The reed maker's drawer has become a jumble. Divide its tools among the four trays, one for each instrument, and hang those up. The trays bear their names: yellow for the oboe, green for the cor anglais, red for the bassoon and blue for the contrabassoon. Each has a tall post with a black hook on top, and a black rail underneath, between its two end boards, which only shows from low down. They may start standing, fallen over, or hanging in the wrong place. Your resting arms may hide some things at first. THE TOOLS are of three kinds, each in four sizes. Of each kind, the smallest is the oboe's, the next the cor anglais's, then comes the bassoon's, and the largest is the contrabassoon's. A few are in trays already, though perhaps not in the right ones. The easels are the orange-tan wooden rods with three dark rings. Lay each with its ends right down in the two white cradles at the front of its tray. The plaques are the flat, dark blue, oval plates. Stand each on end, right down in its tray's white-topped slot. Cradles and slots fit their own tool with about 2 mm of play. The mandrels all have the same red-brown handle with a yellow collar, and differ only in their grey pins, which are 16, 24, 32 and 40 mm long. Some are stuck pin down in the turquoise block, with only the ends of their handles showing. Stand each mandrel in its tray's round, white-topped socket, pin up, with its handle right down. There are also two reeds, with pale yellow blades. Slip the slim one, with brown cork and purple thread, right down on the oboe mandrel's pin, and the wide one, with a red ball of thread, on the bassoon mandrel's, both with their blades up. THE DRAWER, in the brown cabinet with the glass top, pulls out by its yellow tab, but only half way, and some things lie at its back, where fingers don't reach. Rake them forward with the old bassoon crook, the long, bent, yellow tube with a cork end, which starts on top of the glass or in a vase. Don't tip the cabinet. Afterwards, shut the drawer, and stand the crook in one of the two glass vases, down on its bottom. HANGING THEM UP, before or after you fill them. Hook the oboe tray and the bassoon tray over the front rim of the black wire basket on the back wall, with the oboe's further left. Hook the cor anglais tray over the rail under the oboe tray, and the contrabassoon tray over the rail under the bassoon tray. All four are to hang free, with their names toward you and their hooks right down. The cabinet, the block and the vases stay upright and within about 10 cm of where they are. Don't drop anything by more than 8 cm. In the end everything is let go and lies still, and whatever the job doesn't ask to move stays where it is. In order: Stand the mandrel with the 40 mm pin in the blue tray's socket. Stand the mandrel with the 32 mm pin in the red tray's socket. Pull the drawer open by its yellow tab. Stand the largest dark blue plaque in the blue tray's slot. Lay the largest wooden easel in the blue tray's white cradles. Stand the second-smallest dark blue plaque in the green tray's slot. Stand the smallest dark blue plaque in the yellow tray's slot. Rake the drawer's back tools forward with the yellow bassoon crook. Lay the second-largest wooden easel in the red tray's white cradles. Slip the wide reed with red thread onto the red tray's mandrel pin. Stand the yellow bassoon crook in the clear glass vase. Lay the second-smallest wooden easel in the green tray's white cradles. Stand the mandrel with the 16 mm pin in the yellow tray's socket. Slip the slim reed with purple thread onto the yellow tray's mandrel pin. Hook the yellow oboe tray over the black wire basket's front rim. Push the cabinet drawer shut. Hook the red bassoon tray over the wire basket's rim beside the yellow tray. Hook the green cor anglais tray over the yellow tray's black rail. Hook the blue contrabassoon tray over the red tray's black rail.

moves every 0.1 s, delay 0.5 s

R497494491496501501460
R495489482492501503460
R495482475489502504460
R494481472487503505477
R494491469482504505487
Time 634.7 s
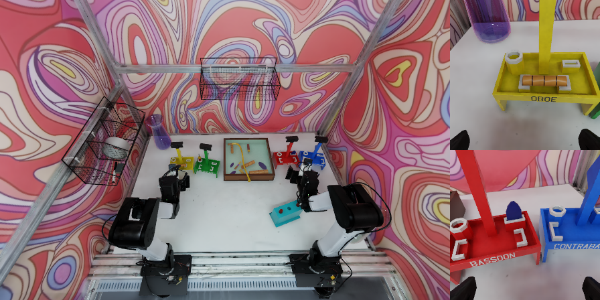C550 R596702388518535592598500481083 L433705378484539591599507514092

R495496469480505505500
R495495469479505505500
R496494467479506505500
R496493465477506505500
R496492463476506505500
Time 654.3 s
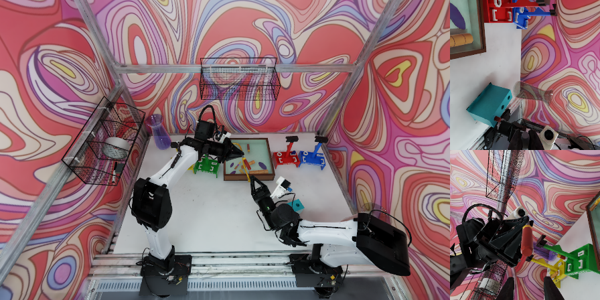C550 R526660349461488591529593524026 L517658373591541508540409506005

R502499478499479482500 L507505482516519505496
R497516484496478475500 L507509479516520505496
R493527487494477472500 L506511477515521506496
R492529490493476472500 L506512477515521505496
R492525492493474474500 L506512477515522505496
R492522495493473476500 L507514475515522504496
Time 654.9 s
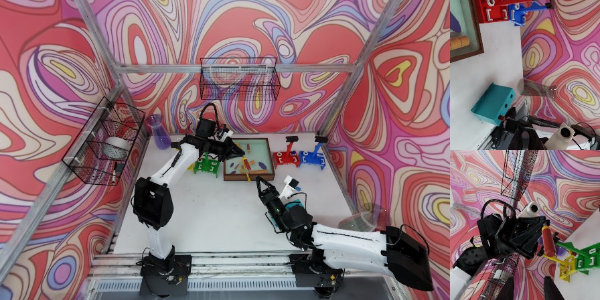C550 R531650343451484586525591532026 L518656372591542503542410491005

R492522496493472478500 L508514475515522504496
R490522498493472480500 L510515473514522504496
R490521499493472483500 L510514475514521503496
R489517497494476487500 L508513480511517503496
R490511495496480491500 L506514483508513502496
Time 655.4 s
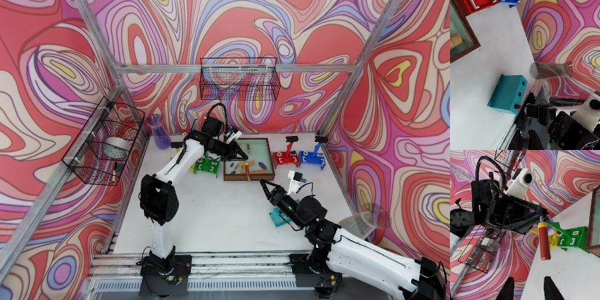C550 R534656343431506572544582536026 L522658366587547489540417461005

R491504495498483494500 L505513486506510502496
R493499499499486496500 L505512488505508502496
R496499503499489497500 L505513489505507503496
R497500502499490497500 L505514490504507503496
R497500503499491497500 L505514491504506503496
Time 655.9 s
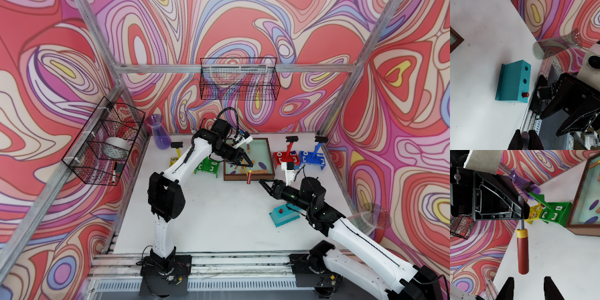C550 R532665345420526553551577539026 L526661359584550478530425441005

R498499504499492497500 L504514491504506503496
R498497502499494499500 L502512493503504503496
R498496500499495500500 L500511495502503503496
R498495499499496501500 L499510497501502504496
R499495500 L499510497500502504496
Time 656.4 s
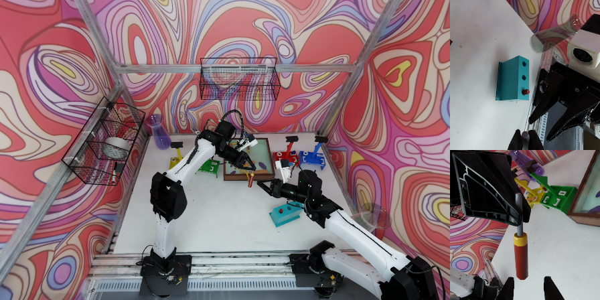C550 R531667347416531545550575543026 L529662357582551475525428435005

R500494502 L499510497500501504496
R500494502 L499509497500501503496
R499495501 L498508497
R499497500 L498507497
L498506497
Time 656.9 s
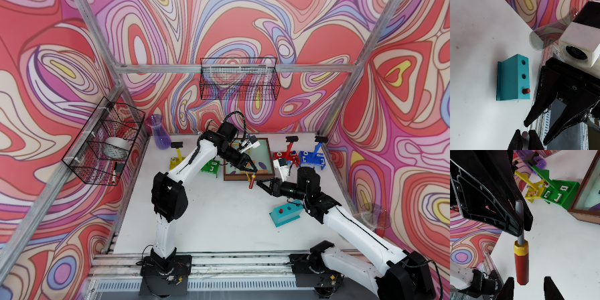C550 R531668347415532541550574545026 L530662356582551474523430433005

L499503498
hold
hold
hold
R495502504
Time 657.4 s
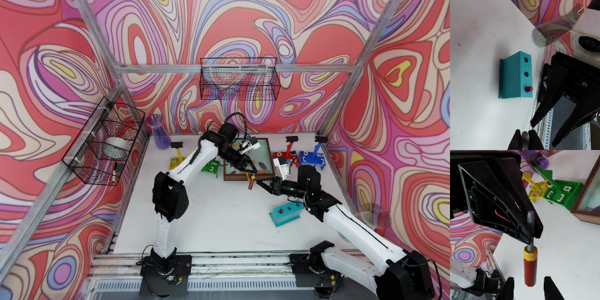C550 R531666347414532539548575545026 L529665355580554473524430432005

R490505507500500499500
R488506508
R488502509
R490497508503501501500
R491495508503501501500
R491495508503502501500
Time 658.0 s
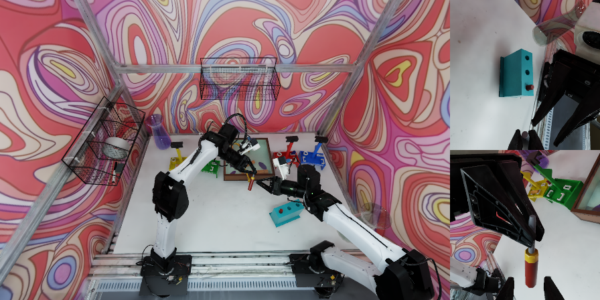C550 R530668348414534538549576544026 L529665355580554473524430433005

R490496507503502501500
R490497507502502501500
R493497506502502501500
R496495505503502502500
R497494504503502502500
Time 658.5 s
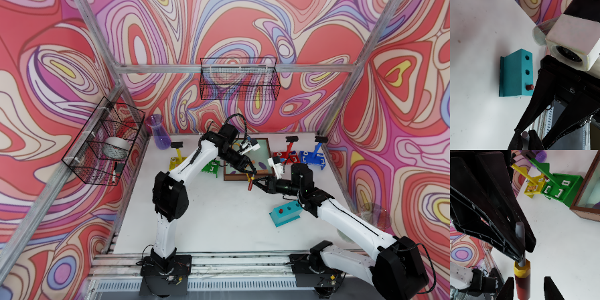C550 R527670350414535536549575544026 L529665355580554473524430433005

R498495503503502502500
R498497502
R498497502
R499499501
hold
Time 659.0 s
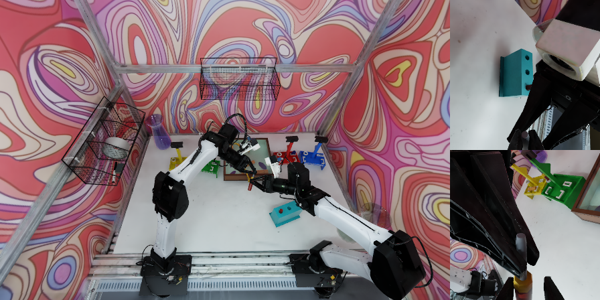C550 R525670351414535537549575544026 L529665355580554473524430433005

R500502500
R500504499
R501504498
R501504499
R501502499
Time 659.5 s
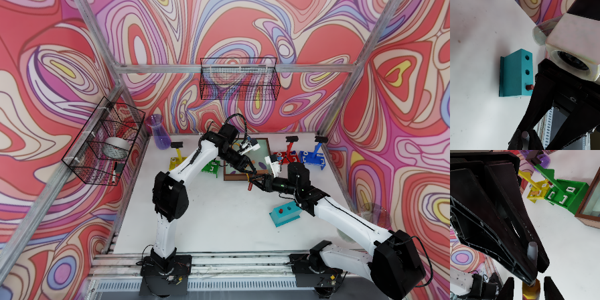C550 R524668352413532538548575546026 L529665355580554473524430433005

hold
R500501499499500499483
R500501500499500499483
R500501500499500499491
hold
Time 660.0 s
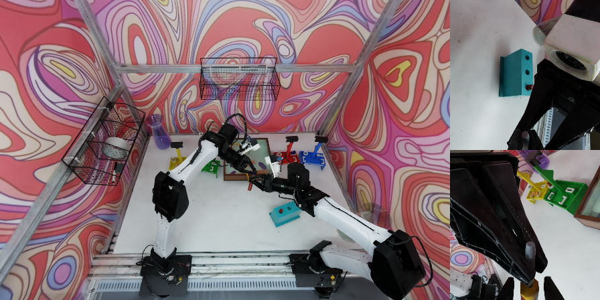C550 R524669352414532539548575545026 L529665355580554473524430433005

hold
hold
R500500500499500500506
hold
hold
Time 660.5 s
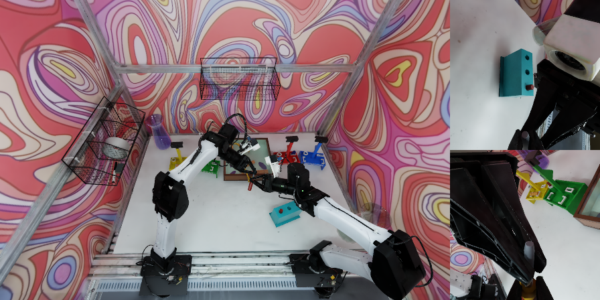C550 R524669352414533539549575545013 L529665355580554473524430433005

hold
L500499500500500500514
L500499500500500500514
L500499500500500500511
R500497501
R500496502
R500496502
R500496502 L491493503
R499496501 L482487506
R499496501 L474482509
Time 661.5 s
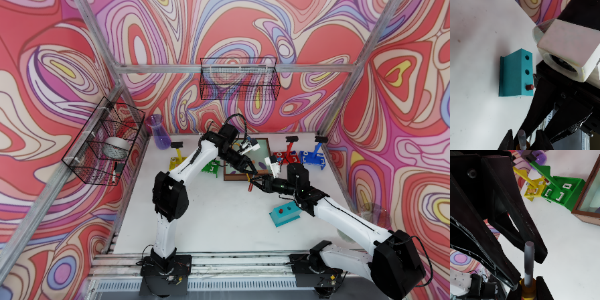C550 R524670351414535538550575543013 L529665355580554473525430433017

L469482511
L476493507
L486506501496502502500
L495516499494502503500
L497517501495501503500
L499516503495501502500
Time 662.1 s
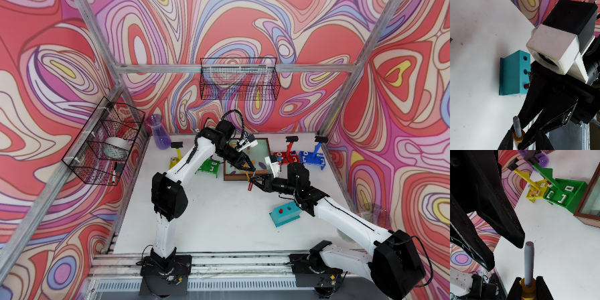C550 R524669351414533538549575544013 L524657357581553476524432430017

L499516503495501502500
L500514503496501502500
L499509502
L499502502
L499498501
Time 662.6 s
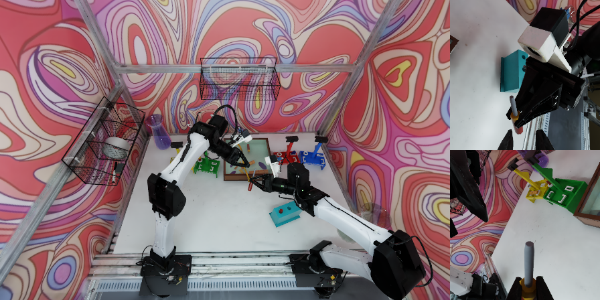C550 R524669351414533538549575544013 L521656357581554475523432431017

L499497501
L499497501
L499497501
L500498500
L500498500
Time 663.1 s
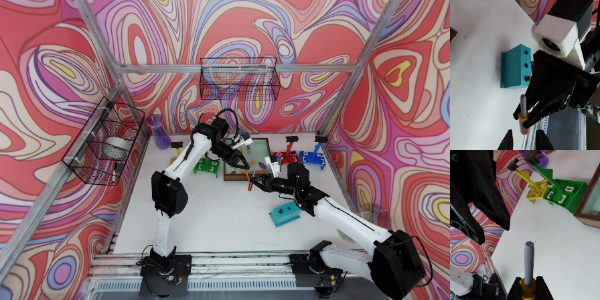C550 R524669351414533538549575545013 L521659357579554472524430433017

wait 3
R513497508502504496500
R526494516505508493500
R534491520506510491500
R539489523508512490500
R540491522508512488500
R536495518506511488500
R538498518506511488500
R540499519506512487500
R537499517506511488500
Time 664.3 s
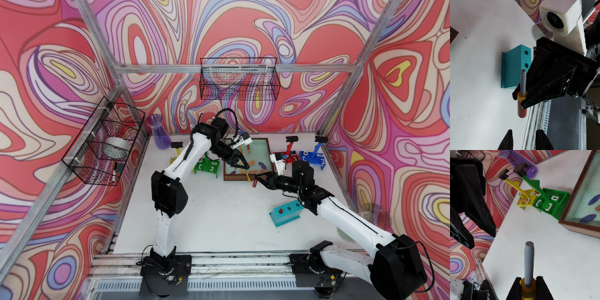C550 R533667357420535548557570543013 L521659358579554472524430433017

R538500518507511488500
R539500518508511488500
R537500517507511489500
R538502518507511488500
R539504519508512488500
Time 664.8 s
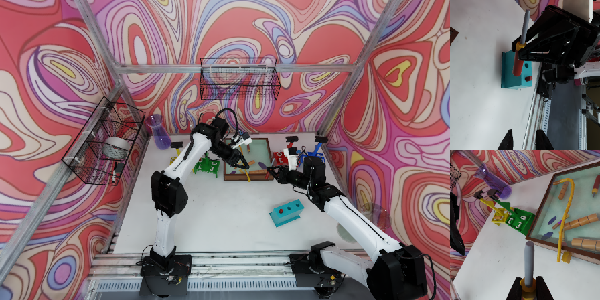C550 R549667366436541564573557537013 L521659358579554472524430433017

R538505519508511488500
R538509521508512488500
R539513523507512488500
R538514523506512489500
R540513525507512489500
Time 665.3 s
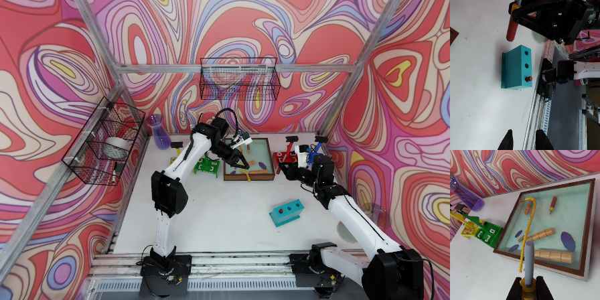C550 R564667372452542577585544529013 L521659358579554472524430432017

R540511525508512488500
R540510526509512488500
R540509527509512488500
R540508529509512489500
R540507529509512489500
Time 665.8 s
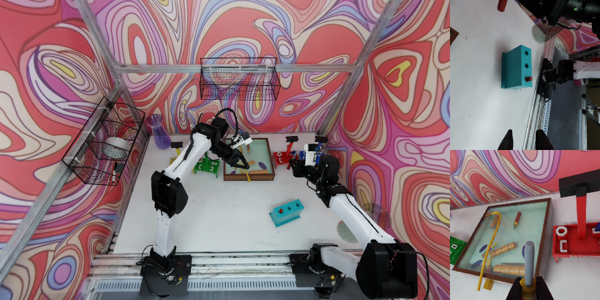C550 R577672379468542585593533519013 L521659358579554472524430432017

R540507530509512489500
R540505531510512489500
R536501529509510489500
R536497532510510489500
R537492535511510489500
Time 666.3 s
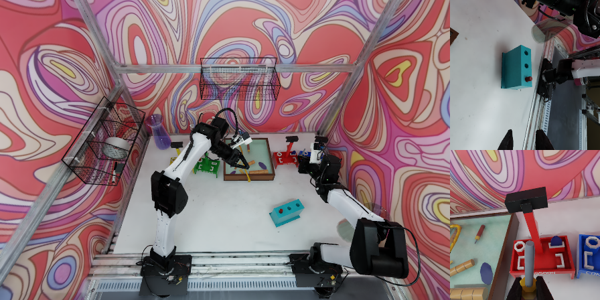C550 R591678389486538591598520507013 L521659358580554473524430432017

R532490531511509491500
R527494530508508493500
R521495528506506494500
R518495526504505495500
R514499522502504496500
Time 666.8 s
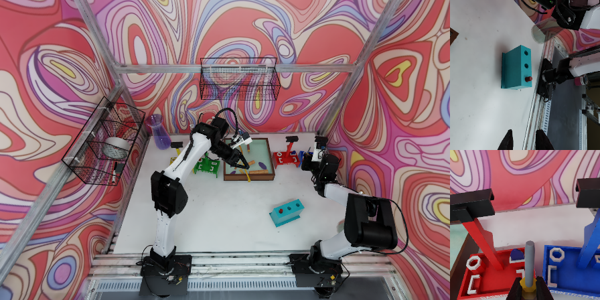C550 R604684399501534594600509496013 L521659358580554473524430432017

R511502519500503498500
R509504518
R508505515498501499500
R506505510
R505507509497501499500
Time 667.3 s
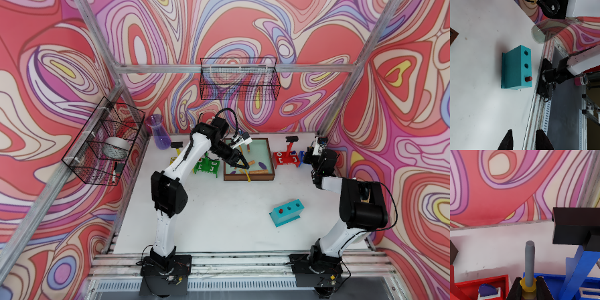C550 R610684409509528595599503490013 L521659358580554473524430432017

R505511508496501499500
R506515509495501500500
R506516509494501500500
R505513507495501500500
R504510505496501500500
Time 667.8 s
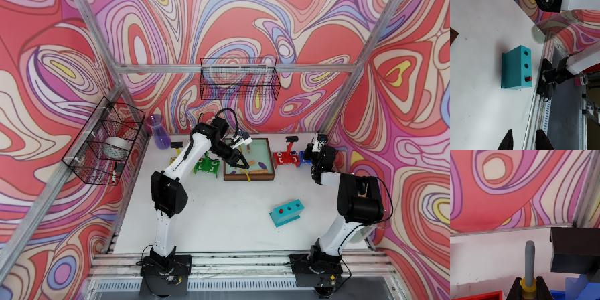C550 R612683414510527596599502489013 L521659358580554473524430432017

R504509503496501500500
R505509503497501500500
R505508503497501500500
R504508503497501500500
R504507502
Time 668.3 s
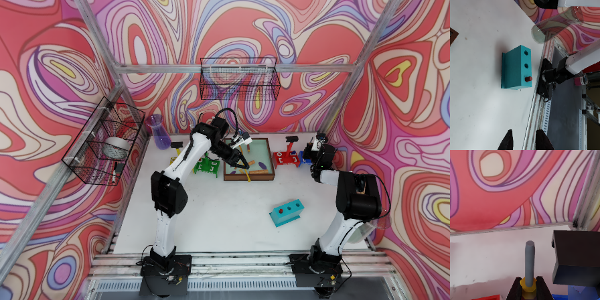C550 R612686416510529595599502489013 L521659358580554473524430432017

R503505501
R502502500
hold
hold
hold
